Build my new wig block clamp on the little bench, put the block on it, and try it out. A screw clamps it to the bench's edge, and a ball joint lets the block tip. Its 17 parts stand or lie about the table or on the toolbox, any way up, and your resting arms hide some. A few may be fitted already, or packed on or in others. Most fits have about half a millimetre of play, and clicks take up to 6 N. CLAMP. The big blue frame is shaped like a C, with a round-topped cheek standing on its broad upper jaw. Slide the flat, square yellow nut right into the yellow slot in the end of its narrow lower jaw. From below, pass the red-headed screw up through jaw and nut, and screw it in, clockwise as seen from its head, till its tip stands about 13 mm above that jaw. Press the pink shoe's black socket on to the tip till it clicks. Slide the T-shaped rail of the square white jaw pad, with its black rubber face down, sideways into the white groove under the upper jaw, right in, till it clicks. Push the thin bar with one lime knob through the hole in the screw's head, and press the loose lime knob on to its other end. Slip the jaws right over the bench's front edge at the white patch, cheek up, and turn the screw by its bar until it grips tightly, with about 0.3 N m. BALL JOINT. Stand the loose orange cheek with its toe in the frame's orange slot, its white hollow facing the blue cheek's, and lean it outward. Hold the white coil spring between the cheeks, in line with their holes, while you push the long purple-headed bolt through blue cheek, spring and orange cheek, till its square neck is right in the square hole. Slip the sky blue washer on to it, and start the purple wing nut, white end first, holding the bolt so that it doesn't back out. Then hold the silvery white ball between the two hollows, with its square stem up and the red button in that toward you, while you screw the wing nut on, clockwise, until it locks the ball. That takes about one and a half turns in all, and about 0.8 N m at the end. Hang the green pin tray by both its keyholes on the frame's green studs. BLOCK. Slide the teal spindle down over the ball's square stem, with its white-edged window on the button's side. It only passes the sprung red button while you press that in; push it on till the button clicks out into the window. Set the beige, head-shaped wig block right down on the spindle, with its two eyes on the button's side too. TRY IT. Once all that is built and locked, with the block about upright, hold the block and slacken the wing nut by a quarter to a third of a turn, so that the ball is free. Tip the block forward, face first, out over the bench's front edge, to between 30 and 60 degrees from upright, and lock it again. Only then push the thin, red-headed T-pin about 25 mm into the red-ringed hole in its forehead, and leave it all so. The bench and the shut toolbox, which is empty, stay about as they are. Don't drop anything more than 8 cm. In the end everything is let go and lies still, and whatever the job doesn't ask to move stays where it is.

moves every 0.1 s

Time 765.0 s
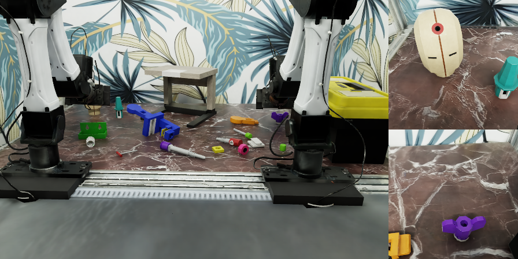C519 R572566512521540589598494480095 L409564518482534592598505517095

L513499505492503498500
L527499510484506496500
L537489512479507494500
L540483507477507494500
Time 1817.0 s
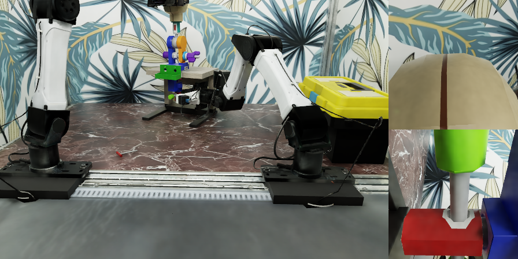C519 R486566550419502559499400502017 L485484542543519588590499456090

R496500500500491501490
R496500501500492500490
R497499500500495500490
hold
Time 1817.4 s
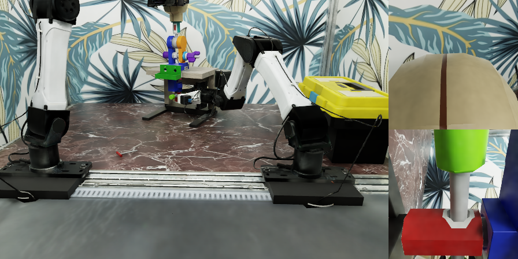C519 R486566551415502553499400502017 L485484542543519588590499456090

hold
hold
hold
R499499501500499501514
R500499501500500501512
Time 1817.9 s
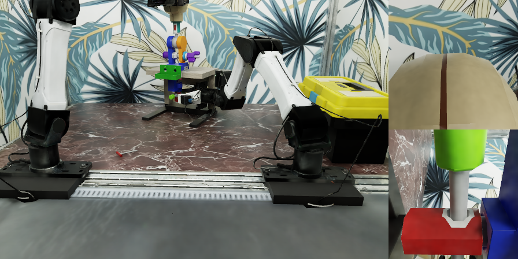C519 R485566551414501551500400502023 L485484542543519588590499456090

R500499501500500501510
R502504499
R502505499
R502505499
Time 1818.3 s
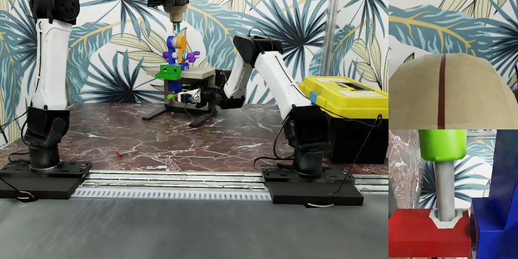C519 R485565551414501551500400502028 L485484542543519588590499456090

R502505499
R502505499
R505503496500501500500
R509500494502500500500
R513498491
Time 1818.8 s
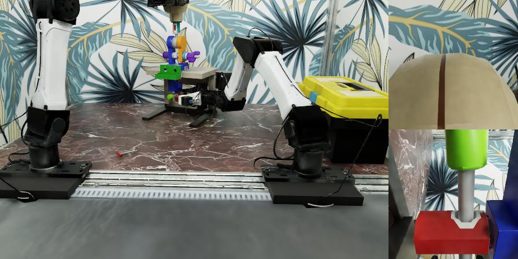C519 R486567549414502551500400503028 L485484542543519588590499456090

R516493492
R514490494
R514490494
R513490495499500499500
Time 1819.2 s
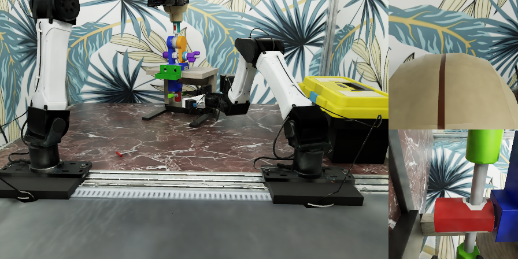C519 R490570547414501552500400502028 L485484542543519588590499456090

R512488496
R510479497
R508474497504499501500
R508473497504499501500
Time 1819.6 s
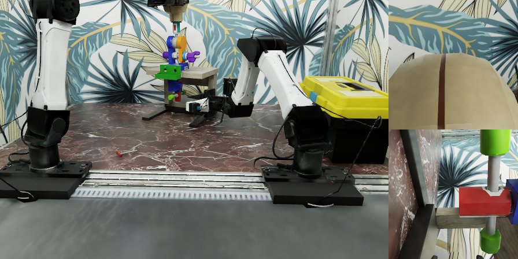C519 R493573545415504552499400506028 L485484542543519588590499456090

R507473498505499501500
R505472499505499501500
R503471500506499501500
R501471501506499501500
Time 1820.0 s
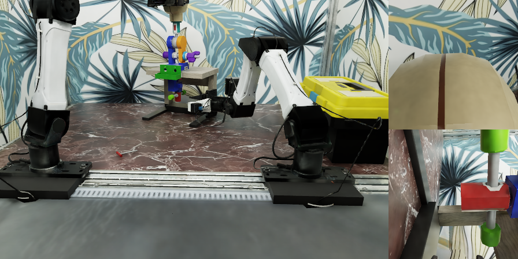C519 R495573544415505552499400507028 L485484542543519588590499456090

R501471501506499501500
R501472501506499501500
R501472501506500501500
R501475502505500501500
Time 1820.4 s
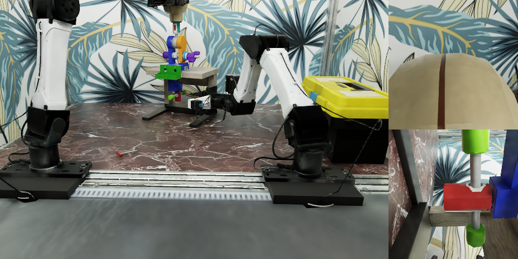C519 R495568545414502552500400504028 L485484542543519588590499456090

R501484501503500501500
R501497501
R500504500
R500505500
R500505500
R500505500
R500504500
R500504500
R500504500
R500504500
R500504500
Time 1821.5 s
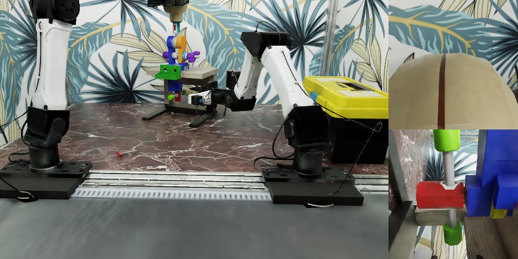C519 R495565545414501552500400502028 L485484542543519588590499456090

R512502492501499500520
R525501484502497500520
R523499486502498500511
R527491485504498500500
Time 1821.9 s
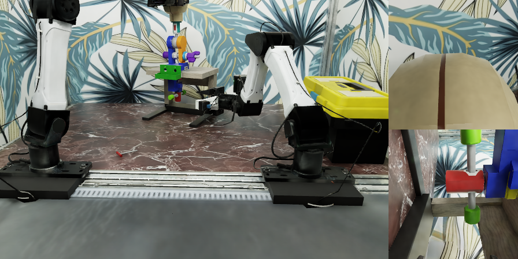C519 R502570542415503552500400505048 L485484542543519588590499456090

R527481483506498501500
R531480476505497501500
R533479475506497501500
R533480476504499501500
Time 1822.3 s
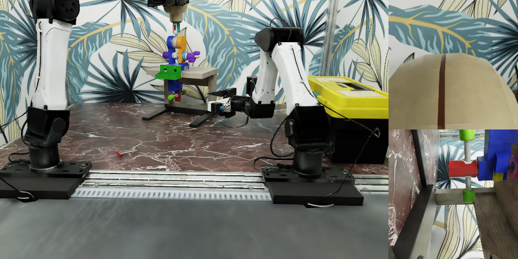C519 R513570535414503552500400505048 L485484542543519588590499456090

R530483476502499501500
R516482484496498504500
R505480493491498507500
R497478499487498509500
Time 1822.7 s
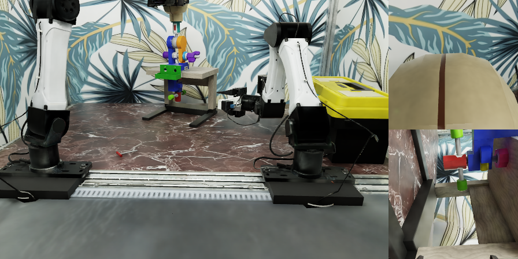C519 R520567531415502552503401510048 L485484542543519588590499456090

R495479500485498510500
R495481500482498511500
R495483501481498511500
R495482501481498511500
